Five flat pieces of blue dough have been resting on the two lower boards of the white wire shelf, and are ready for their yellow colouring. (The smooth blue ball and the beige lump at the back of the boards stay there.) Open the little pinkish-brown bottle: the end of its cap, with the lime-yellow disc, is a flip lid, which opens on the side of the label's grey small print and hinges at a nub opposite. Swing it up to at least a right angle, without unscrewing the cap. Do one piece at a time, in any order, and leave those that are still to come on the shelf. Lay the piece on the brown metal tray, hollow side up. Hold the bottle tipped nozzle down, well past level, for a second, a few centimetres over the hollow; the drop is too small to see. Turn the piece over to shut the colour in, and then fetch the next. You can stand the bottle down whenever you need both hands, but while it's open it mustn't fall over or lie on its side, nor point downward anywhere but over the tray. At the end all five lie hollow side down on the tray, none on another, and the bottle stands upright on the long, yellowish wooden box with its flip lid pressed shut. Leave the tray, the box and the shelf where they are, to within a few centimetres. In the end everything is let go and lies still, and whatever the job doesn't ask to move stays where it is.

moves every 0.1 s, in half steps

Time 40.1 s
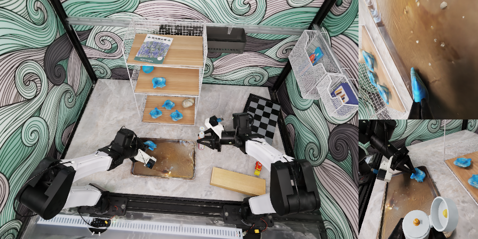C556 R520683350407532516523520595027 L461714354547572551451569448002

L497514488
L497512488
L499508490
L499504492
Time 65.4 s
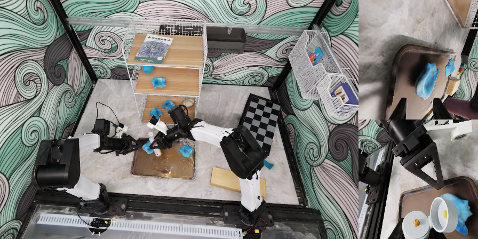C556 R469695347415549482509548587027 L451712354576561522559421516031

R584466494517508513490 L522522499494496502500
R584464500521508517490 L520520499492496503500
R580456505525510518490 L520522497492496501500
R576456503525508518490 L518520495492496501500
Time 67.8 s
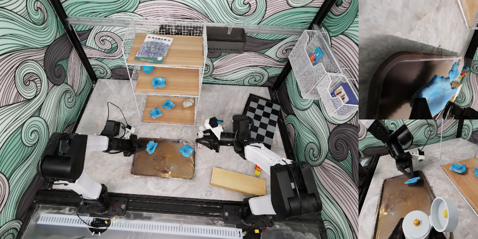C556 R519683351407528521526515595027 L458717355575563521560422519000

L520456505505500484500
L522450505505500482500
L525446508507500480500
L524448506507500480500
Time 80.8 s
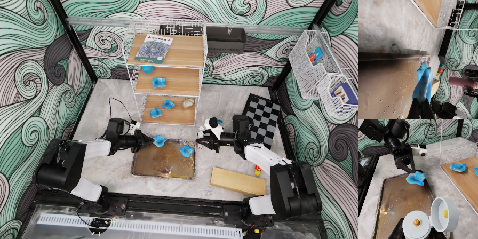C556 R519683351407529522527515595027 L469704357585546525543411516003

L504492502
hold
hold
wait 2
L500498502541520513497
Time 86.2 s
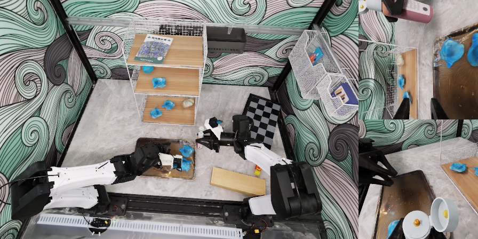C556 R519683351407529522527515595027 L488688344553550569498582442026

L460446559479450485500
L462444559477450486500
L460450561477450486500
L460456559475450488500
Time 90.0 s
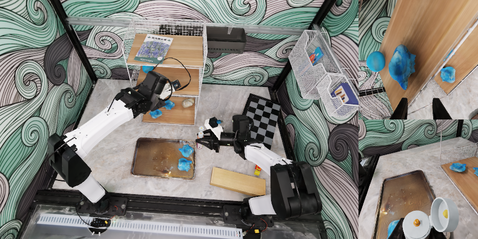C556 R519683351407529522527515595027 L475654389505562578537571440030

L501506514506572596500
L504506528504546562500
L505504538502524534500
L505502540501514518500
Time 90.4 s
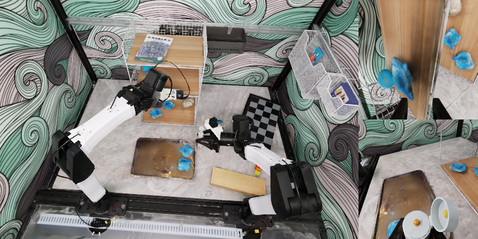C556 R519683351407529522527515595027 L475655393504563578500578437030

L504502534501510510500
L506502530500508506500
L508502528500506504500
L510502527500504504500
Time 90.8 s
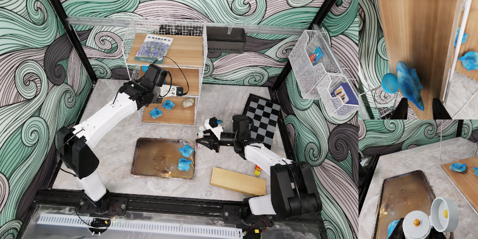C556 R519683351407529522527515595027 L475654398504562578497578438030

L508502528
L506504526
L504506524
L504506524498504504500
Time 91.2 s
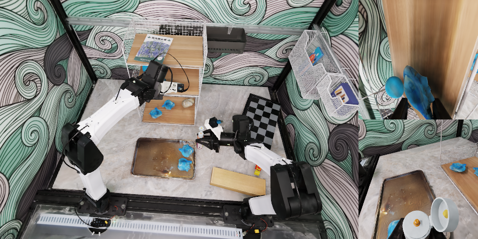C556 R519683351407529522527515595027 L476654403503562578497578438030

L503512512498504504483
L502516500498504502483
L504518494498504502491
L504518494
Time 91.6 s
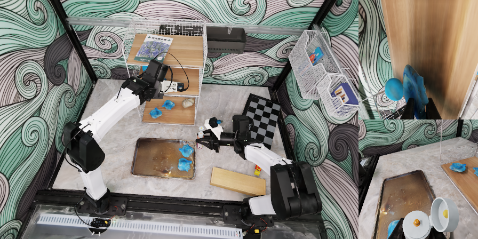C556 R519683351407529522527515595027 L476655404503563578497578438014

L504514496498504502486
L504510496500504502486
L502512494498504502495
L501516490496506504500
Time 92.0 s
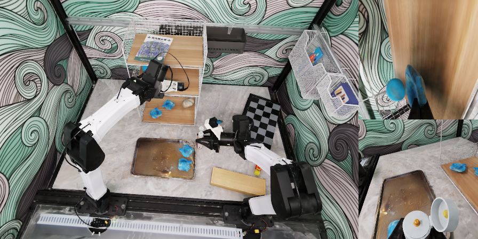C556 R519683351407529522527515595027 L476654404504561579498579439002

L501516490496506504500
L501516490494504504500
L501512490494504502499
L501508492494504502499
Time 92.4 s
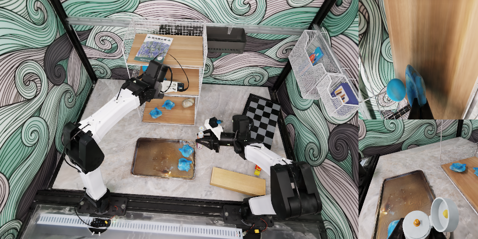C556 R519683351407529522527515595027 L476654404504561579497580440002

L499486486510502501499
L501466480526502500499
L497466484524500500499
L499468492518500501499
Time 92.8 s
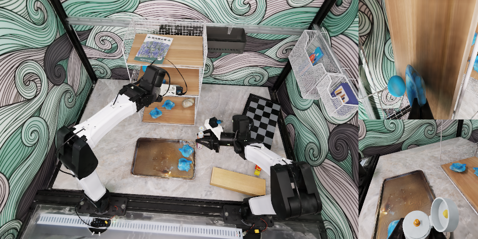C556 R519683351407529522527515595027 L475654401505557582495582443002

L502468506514498499499
L503468508514496497499
L503468508514496495499
L503468508514496495499
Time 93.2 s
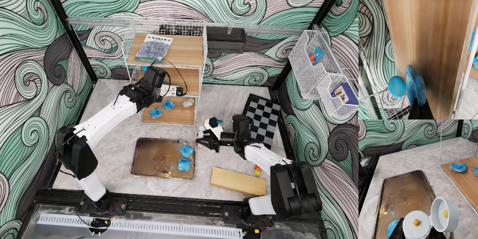C556 R519683351407529522527515595027 L475654401505556583493583444002

L503468508512496495499
L500468506512496495499
L500472504510496495499
L500476504508498495499
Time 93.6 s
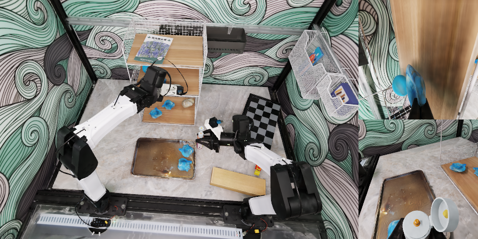C556 R519683351407529522527515595027 L475653402504553585495585447002

L500480502
L500486500
L500490500
L500494500
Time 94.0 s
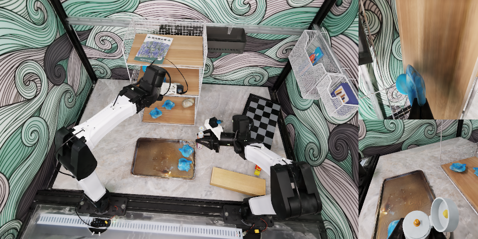C556 R519683351407529522527515595027 L475651402505552586496586449002

L500496500
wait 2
L498498470
L496498440
L496504440
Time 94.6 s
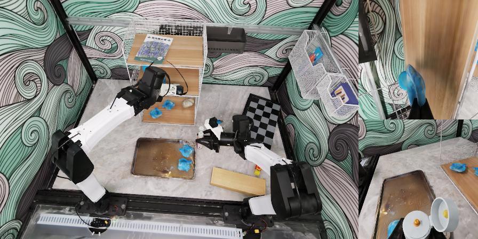C556 R519683351407529522527515595027 L476648397506550587496587451002

L493514432496502502499
L489530431494500504499
L486544417492500507499
L490538437492500507499
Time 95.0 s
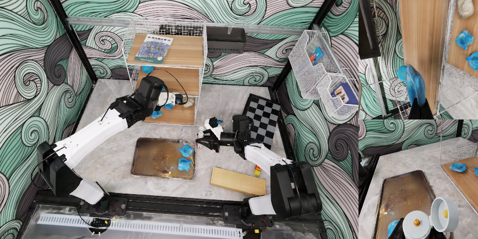C556 R519683351407529522527515595027 L475647385509548587496588452002

L486544441494500504499
L480560439494498506499
L479580425493500509499
L487560449494500506499
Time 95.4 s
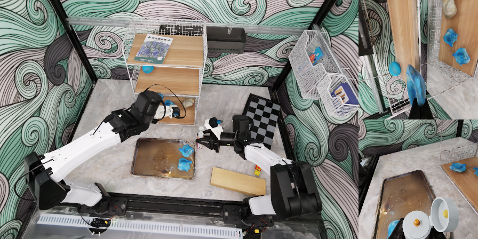C556 R519683351407529522527515595027 L473652374510549586493587451002

L485560463
L482572469498498500499
L479596457
L486576469498500504499
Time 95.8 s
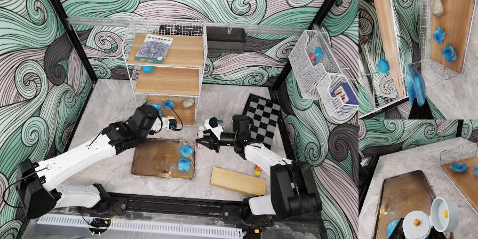C556 R519683351407529522527515595027 L470661367511550586493587450002

L488568477500500502499
L489572479502500500499
L482592471500502500499
L487576479
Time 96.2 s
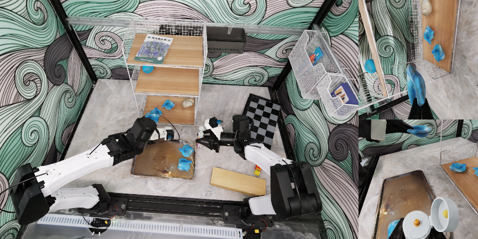C556 R519683351407529522527515595027 L468672363512550586492587451002

L487570481
L489572479502502498499
L482590469
L484574475
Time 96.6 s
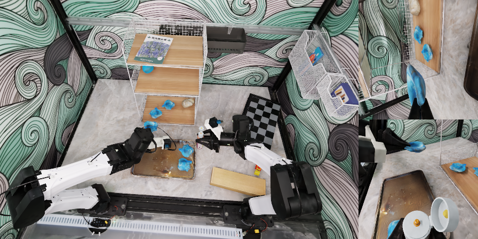C556 R519683351407529522527515595027 L466681359514549586492587452002

L487570479500502502499
L486570477
L480590469502502500499
L482574475
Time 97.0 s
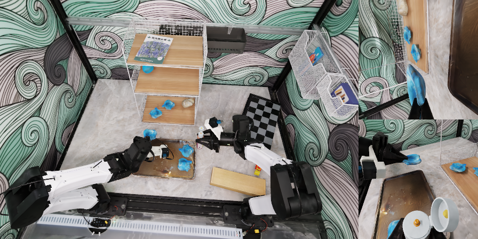C556 R519683351407529522527515595027 L464691355515549586490587452002

L482570477500502500499
L485570479
L482572477
L483578479498500504499
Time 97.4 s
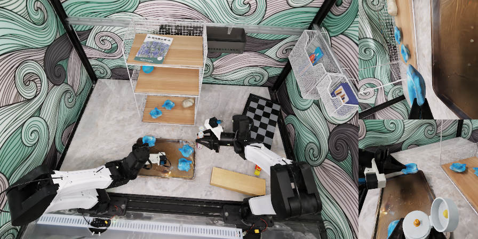C556 R519683351407529522527515595027 L462702351517548586490588453002

L487572485
L489572489
L489570493
L492548497
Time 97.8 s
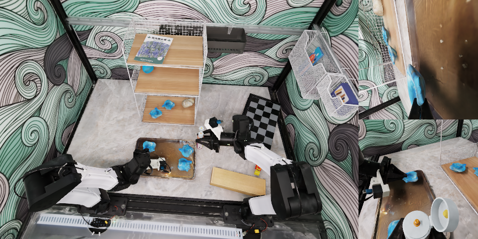C556 R519683351407529522527515595027 L461712350517550585488587452002

L494532498
L492524499
L488530495
L483532491498498504514
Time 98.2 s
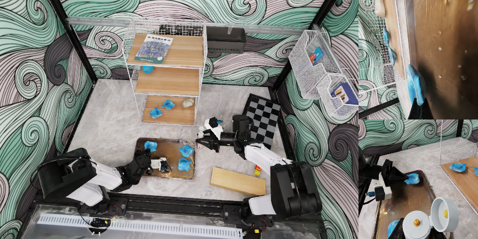C556 R519683351407529522527515595027 L462714351518547586491588454003

L481530491498500504513
L481524491490500507509
L479530487479500511500
R472506498496492496490 L478530473469500514505
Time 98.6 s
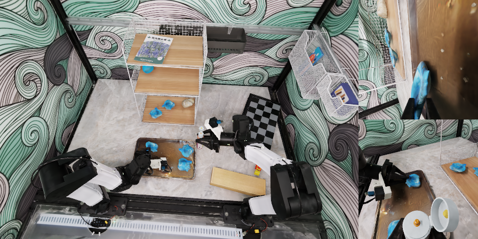C556 R518683351407529521527515595027 L463712351520546586493589454014

R442512496493484492490 L475530462461500517505
R418518496489478489490 L469542452457500521508
R412526498487478485490 L462556446454502527505
R418530498485482483490 L458564445454502529500
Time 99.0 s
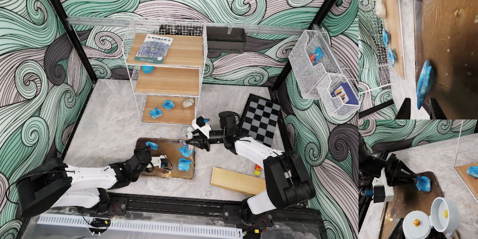C556 R506685349406533508515518597027 L463709349520555581494583445023

R420532497485482483490 L460558447458506527500
R418532496485482481490 L463548450463508523500
R418534496485480481490 L463542452467510520500
R444528496489488485490 L467540460473508518500
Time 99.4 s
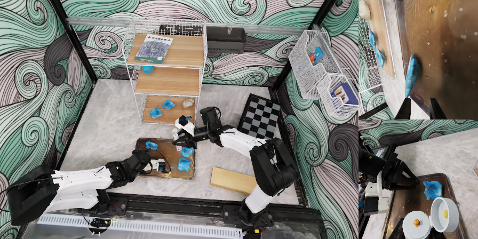C556 R491687349408539495504523597027 L461710344520564574489577437023

R445530494489486485490 L466536466479514517505
R439532492487484483490 L462532472485522515505
R419534493487480483490 L458528475491530515500
R441532490489484485490 L464540470489526517500
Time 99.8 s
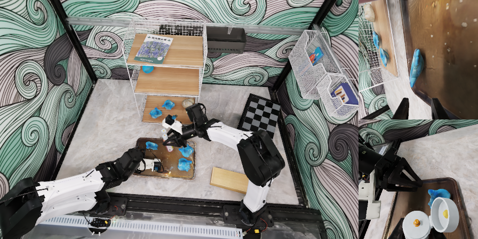C556 R480689349411544485497527596027 L457707344526563574487578439027

R447536488485486483490 L468548466487532519500
R441536490483486481490 L470548466487536519500
R423538493483484481490 L462544466491538517500
R443536486485486483490 L475546464489534517500
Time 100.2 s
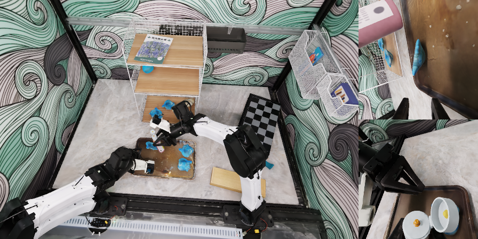C556 R469692349415547475491533594027 L453705344533559573480580444027

R455542485479496483490 L481550459487538517500
R465544492475504482490 L483550459485540515500
R460544499473508484490 L477552459485538515500
R460542499473508484490 L485550459485538511500
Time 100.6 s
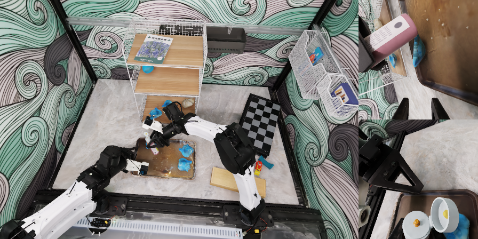C556 R463696348418549471493542591027 L449703344539557572473582450027

R474534496479506487490 L499554456483534511500
R478528499481508489490 L501556456481532509500
R480526499483508489490 L499554456480530507500
R478528501483508489490 L495548460482528505500
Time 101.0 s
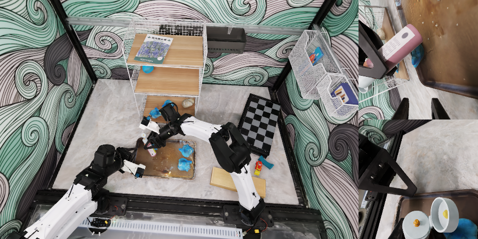C556 R460698348419550469497548588027 L449703343545557569467582454027

R476528502485508491490 L495546460484526505500
R478528501485508491490 L501544460484528505500
R478526503487508493490 L501542460484528503500
R476524504487506493490 L501542462482526501500
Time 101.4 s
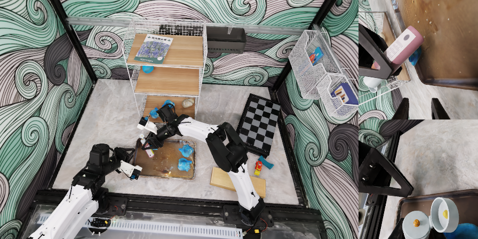C556 R458700348419550469501554584027 L446703343548557566462582457027

R482522503492504495490 L505542462482522501500
R486518501457526481490 L510540463482520501500
R492518501419550465490 L512538465482516499500
R492516501389568455490 L508538469480512499500
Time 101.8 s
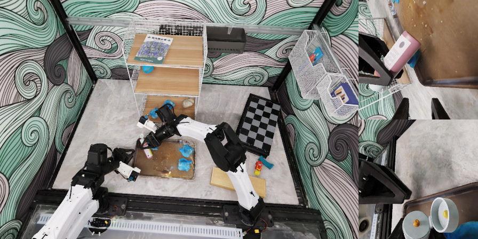C556 R456701348419550469517570569027 L446704341552557564459582461027

R492516501374578448490 L506538472480508499500
R492516499366582447490 L504538472480508499500
R494518498362584445490 L504530476484506499500
R494518498360584443490 L503524482488504499500
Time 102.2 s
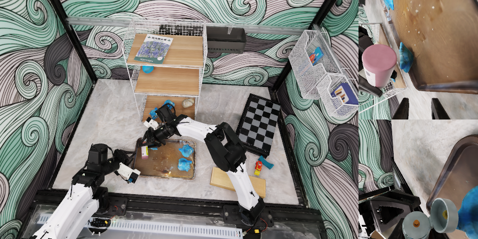C556 R456701349419550469552586503027 L447707339554560559458580457027

R494518496360584443490 L501518486492502501500
R494518498358584443490 L499514492
R494518496358586441490 L500506496
R494518496397562457490
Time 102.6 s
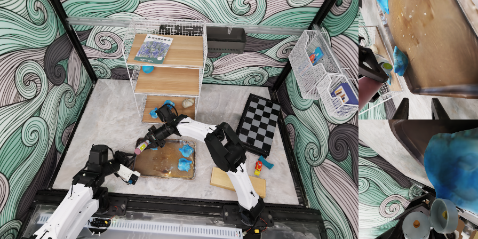C556 R456700349419550469556550434027 L447709338554562556457578455027

R494518496434538472490
R494518498467520484490
R496518498481510489490
R494518498489504493490
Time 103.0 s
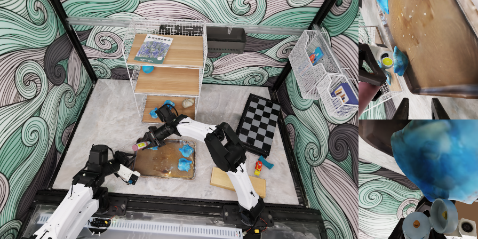C556 R456700349419550469550532420027 L447709338554562556457578455027

R496518498494502494490
R496516496
R498512496
R500506498
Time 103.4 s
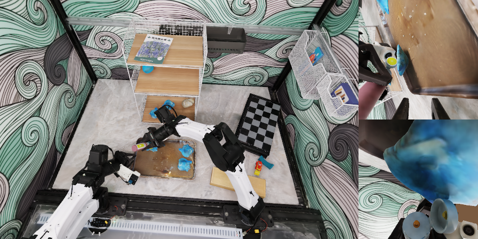C556 R455702348420550469550529418027 L447709338554562556457578455027

hold
hold
hold
hold
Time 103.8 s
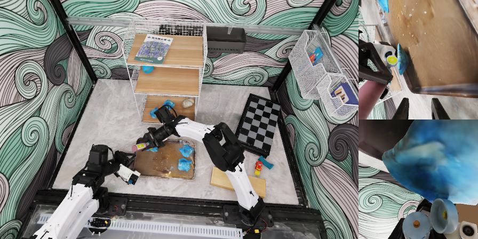C556 R455703348420551469550528418027 L447709338554562557457578455027

R506500504
R512498505
R517498507
R518496507
R523494509
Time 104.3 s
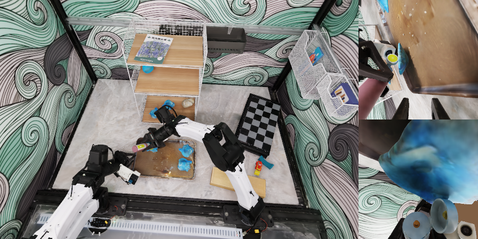C556 R456703348421552468551527418027 L447709338554562557457578455027

R521494509
R517492507
R512490503
R510490501
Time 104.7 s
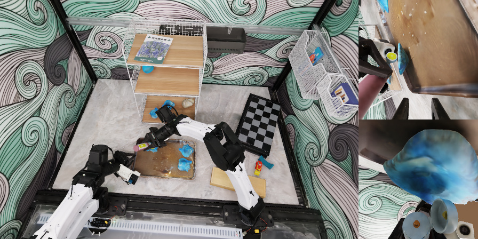C556 R457703349421552468551527418027 L447709338554562557457578455027

R508490501
R508490501
R508490501
R506490500
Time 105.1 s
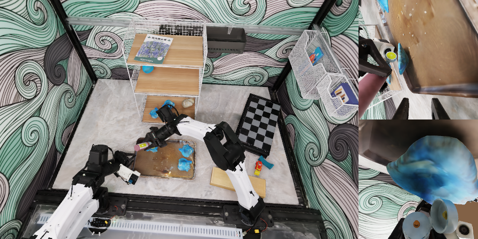C556 R458703349421552469550528418027 L447709338554562557457578455027

R504490496
R502490494
R500488496
R498488498
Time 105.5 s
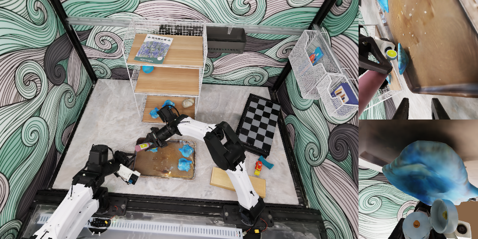C556 R458704349421552468551527418027 L447709338554562557457578455027

R498488500
R498492500
hold
hold
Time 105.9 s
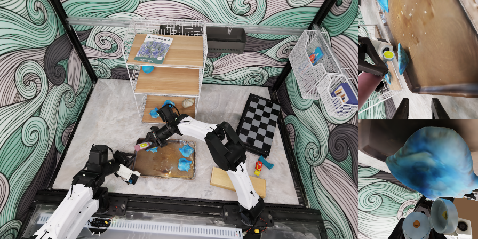C556 R458702349420551468551528419027 L447709338554562557457578455027

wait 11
R500500500539476515490
R500500500578452531490
R500500500609434543490
R500500500626424550490
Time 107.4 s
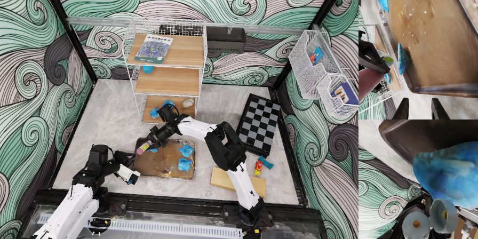C556 R458702349420551468559558445027 L447709338554562557457578455027

R500500502634418553490
R500500502638414555490
R500498502640414555490
R498498500642412555490
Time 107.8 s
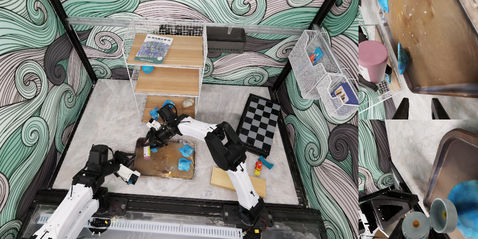C556 R458703349420551468548586516027 L447709338554562557457578455027

R498498500642412557490
R500498502642412557490
R518482499603436541490 L515500515496500502508
R536466492566460526490 L530502528494500504508
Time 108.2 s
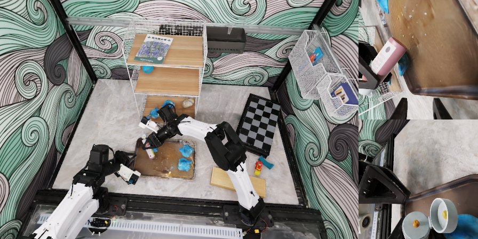C556 R459702348420551468512565575027 L448710338554564555456577454033

R559450490537482516490 L537500540493498509507
R576442493525496512490 L534484556499492508500
R570448497519500511490 L526472560506490506500
R570460501523506514490 L526472560504488504500
